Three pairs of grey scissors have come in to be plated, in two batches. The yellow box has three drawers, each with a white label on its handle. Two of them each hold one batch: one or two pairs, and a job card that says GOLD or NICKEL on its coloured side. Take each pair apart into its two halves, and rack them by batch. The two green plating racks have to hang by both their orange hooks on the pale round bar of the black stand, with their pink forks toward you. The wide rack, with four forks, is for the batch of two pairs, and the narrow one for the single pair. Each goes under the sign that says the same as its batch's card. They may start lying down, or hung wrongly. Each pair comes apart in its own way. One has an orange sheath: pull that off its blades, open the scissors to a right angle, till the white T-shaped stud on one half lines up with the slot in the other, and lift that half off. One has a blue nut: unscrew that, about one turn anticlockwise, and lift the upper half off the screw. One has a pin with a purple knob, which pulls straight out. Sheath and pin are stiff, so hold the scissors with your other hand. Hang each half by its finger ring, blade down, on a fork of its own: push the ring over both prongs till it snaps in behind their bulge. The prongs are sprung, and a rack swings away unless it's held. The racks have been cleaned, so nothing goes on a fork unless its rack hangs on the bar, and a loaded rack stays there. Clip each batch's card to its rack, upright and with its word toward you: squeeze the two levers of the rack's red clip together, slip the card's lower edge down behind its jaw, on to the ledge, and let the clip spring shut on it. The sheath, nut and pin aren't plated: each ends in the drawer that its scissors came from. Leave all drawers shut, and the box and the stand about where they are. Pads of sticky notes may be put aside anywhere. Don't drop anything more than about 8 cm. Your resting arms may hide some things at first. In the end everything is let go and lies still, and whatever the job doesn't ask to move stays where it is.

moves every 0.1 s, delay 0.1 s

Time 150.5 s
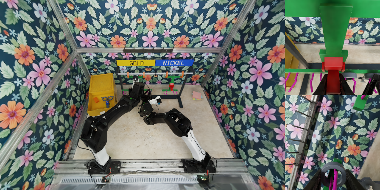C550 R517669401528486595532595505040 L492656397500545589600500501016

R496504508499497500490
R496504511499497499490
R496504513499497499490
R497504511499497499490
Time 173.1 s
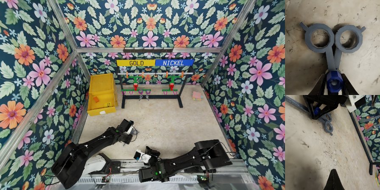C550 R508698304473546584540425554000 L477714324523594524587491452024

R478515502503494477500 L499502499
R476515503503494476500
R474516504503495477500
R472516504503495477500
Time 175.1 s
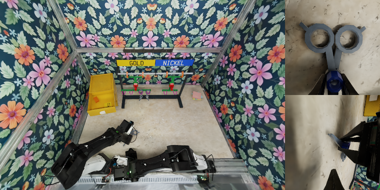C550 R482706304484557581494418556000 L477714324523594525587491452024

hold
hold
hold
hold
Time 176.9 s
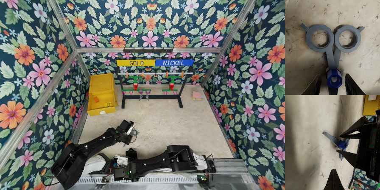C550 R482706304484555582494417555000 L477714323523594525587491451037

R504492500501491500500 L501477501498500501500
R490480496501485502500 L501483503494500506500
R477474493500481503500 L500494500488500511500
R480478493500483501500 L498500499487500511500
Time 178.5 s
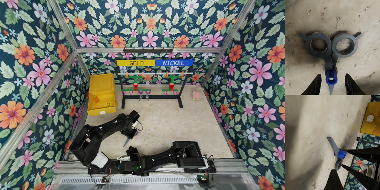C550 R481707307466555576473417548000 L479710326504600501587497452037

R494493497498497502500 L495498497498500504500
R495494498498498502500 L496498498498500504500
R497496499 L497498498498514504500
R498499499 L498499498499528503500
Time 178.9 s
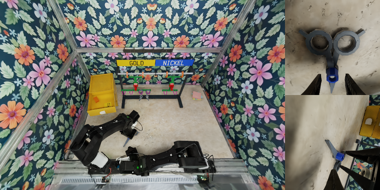C550 R479706306463556574473417549000 L478709326502600500587498451037

L498500498499542502500
L498501498499550502500
L498501499499557502500
L499500499500560501500
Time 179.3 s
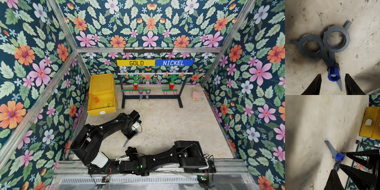C550 R479706306462556574473417549000 L478709325501600499563499423037

L499500499499563501500
L500500499499564501500
L500500499499563501500
L500500499499562500500
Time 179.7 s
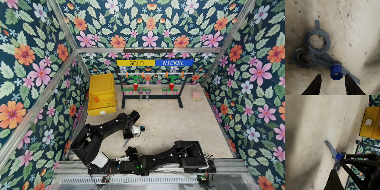C550 R479706306462556574473417549000 L477709326499600499510499400037

L500500499499559500500
L501500499499556500500
L500500499499540500500
L500500499499524500500
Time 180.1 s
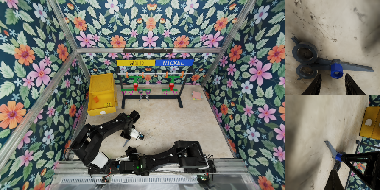C550 R479706306462556574473417549000 L477709326499600500456499410037

L501500498499512500500
L501500498499506500500
L501500498499503500500
hold
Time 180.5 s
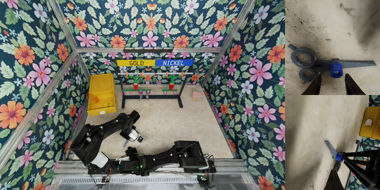C550 R479706306463556574473417549000 L477709326498600500444499417037

hold
hold
hold
R497508506 L500504497499501499500
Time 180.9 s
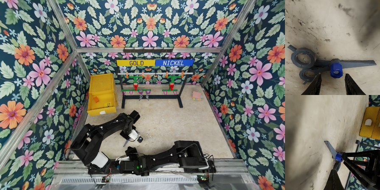C550 R479705306463556574473417549000 L477709326498600500442499418037

R494514510500502499500 L500507496
R493515510 L500508496
R492518508 L500511495
R494518506 L500511495498501499500
R493517505 L500512495
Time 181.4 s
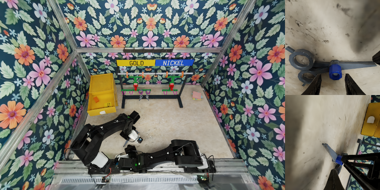C550 R478708310465556575475417550000 L477710325498600500442499419037

R494514503 L500510496
R494513502 L500508496
R494512502 L501506496
R494514503 L501505496
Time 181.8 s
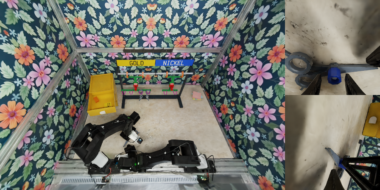C550 R477711311465556575475417550000 L477712325498600499441498419037

R495515503 L500505496
R495514502 L500504497
R495511500 L500503498
R496509499 L500501500
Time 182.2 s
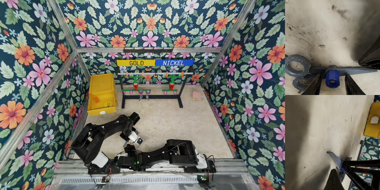C550 R476713313465556575475417550000 L477713324499600498441498419037

R497508499
R497507498
R498508498
R498508498
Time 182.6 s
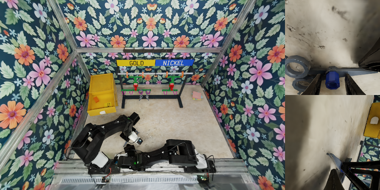C550 R475714313465556575476417550000 L477713324499600498441498419037

R499507499
R499505499
R500502499
hold
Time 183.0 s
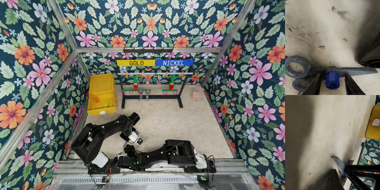C550 R475715312464556575474417550000 L477713324499600498441498419037

hold
L500500500500500500475
L500500500500500500475
L500500500500500500486
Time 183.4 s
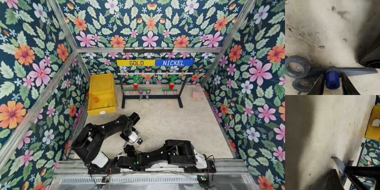C550 R475715312464556574474417550000 L477713324499600498441498419023

L500500500500500500493
L500500500500500500493
L500500500500500500493
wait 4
L500500500500486500490
L500499500500472500490
L500499500500459500490
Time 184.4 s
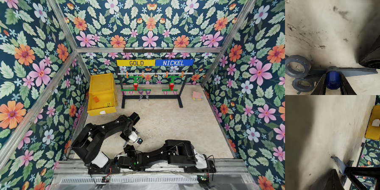C550 R475715312464556574474417550000 L477713324499600498445498417020

L500499500500451500490
L500499500500446500490
L500499499500442500490
L500499499500439500490
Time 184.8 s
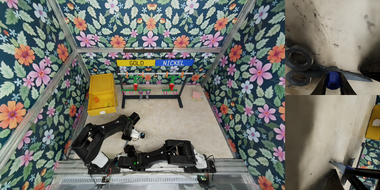C550 R475715312464556574474417550000 L477713324499600498479498402020

L500499499500437500490
L500499499500435500490
L500499499500433500490
L500498499501432500490
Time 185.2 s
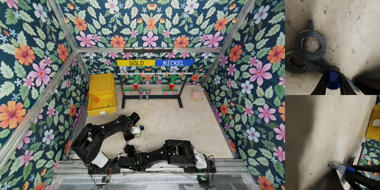C550 R475716312464556574473417550000 L477713324500600498542499409020

L500499499501431500490
L500499499500431500490
L500499499500431500490
L500499499501432500490
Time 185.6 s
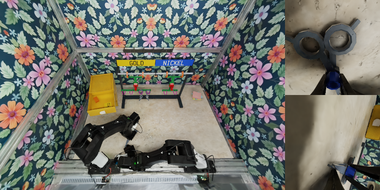C550 R475716312464556574473417550000 L477713324500600499588500453020

L500499499501432500490
L500499499501433500490
L500499499501434500490
L501499499501436500490
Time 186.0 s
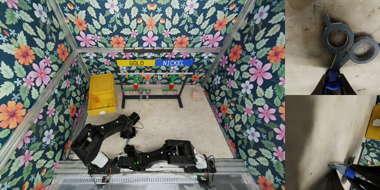C550 R475716312464556574473417550000 L477712324500600500599500515020

L501499499500437500490
L501499499500439500490
L501499499500440500490
L501499499500443500490
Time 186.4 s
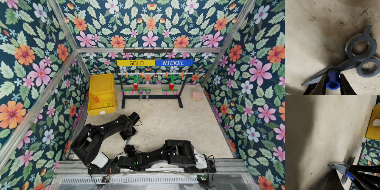C550 R475716312464557574473418550000 L477712324499600500574501568020

L501499499501445500490
L501499500501460500490
L501499500501475500490
L501499500501487500490
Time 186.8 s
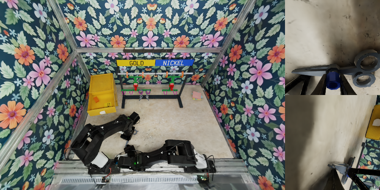C550 R475716312464557574473418550000 L477712324499600500536501593020

L501500500501493500490
L501500500501496500490
hold
L501500500501498500516
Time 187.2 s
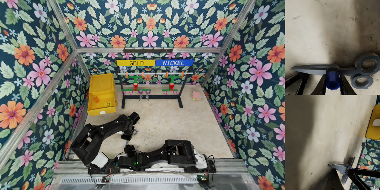C550 R475716312464557574473418550000 L477712324499600500528501596020

L501499500501499500516
L501499500501499500513
hold
hold
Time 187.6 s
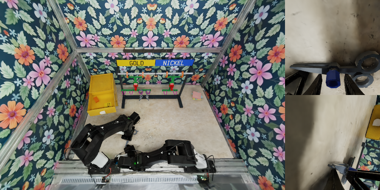C550 R475716312464557574473418550000 L478712324500600499527500596035

hold
hold
hold
L498500500501514501500
L498500500501529501500
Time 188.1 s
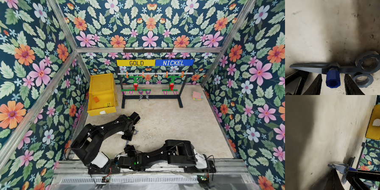C550 R475716312464557574473418550000 L478712324500600500528500596035

L499499501501542501500
L499499502501550500500
L500498502501555500500
L500498502501558500500
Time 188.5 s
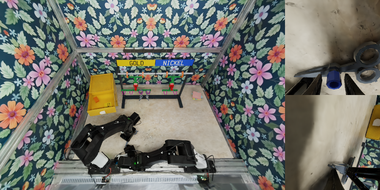C550 R475716312464557574473418550000 L478712324500600499559501581035

L500498502501561500500
L500499502501563500500
L500499502501565500500
L500498501501567499500
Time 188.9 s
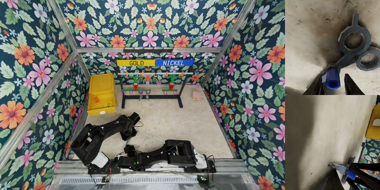C550 R475716312464557574473418550000 L478712324500600499590501544035

L500498501501568499500
L500498501501569499500
L501498502500569499500
L501499502500569499500
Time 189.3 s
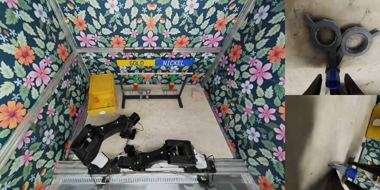C550 R475716312464557574473418550000 L478712323500600499597500475035

L501499502500569499500
L501499501500569499500
L501499501500568499500
L501499501500567499500
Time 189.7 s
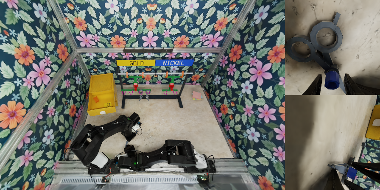C550 R475716312464557574473418550000 L477712323500600499562499422035

L501499501499565499500
L501499501499564499500
L501499501499562499500
L501499501499560499500
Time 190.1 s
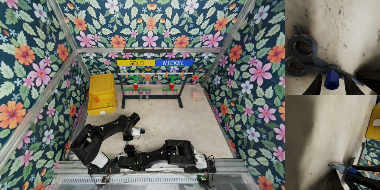C550 R475716312464556574473418550000 L477712323499600499506499400035

L501499501499557499500
L501499501499555499500
L501499501499540499500
L502499502499525499500
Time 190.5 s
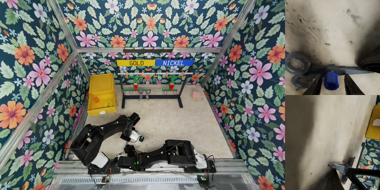C550 R475716312464556574473418550000 L477712323499600499455498411035

L502498501499513499500
L502499501499507499500
L502498501499504499500
L502499501499503499500
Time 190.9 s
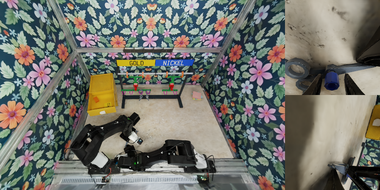C550 R475716312464556574473418550000 L477712323498600499442498418035

L502499501
L502499502
L502499501
hold
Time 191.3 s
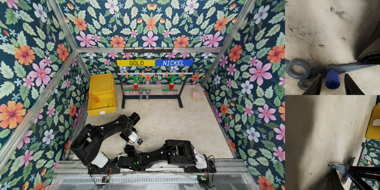C550 R475716312464556574473418550000 L477712324498600499440498420035

hold
L501500499499499499477
L501500500499499499477
L500500500500499500487
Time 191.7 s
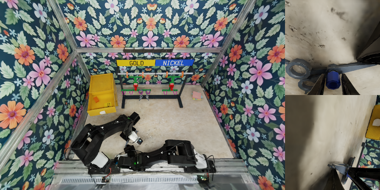C550 R475716312464556574473418550000 L477712324499600498440498420023

L500500500500500500492
L500500500500500500492
L500500500500500500492
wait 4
L500500500500486500490
L500500500500472500490
L500499500500459500490
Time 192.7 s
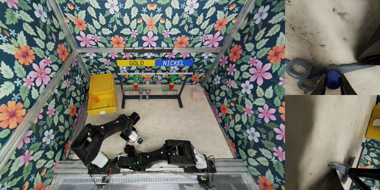C550 R475716312464556574473418550000 L477712324499600498444498417021

L500499500500451500490
L500499500500446500490
L500499500500442500490
L500499499501439500490
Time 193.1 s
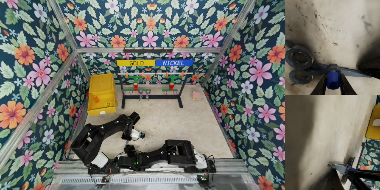C550 R475716312464556574473418550000 L477712324499600498485498401021

L500499499501437500490
L500499499501435500490
L500499499501434500490
L500499499501433500490
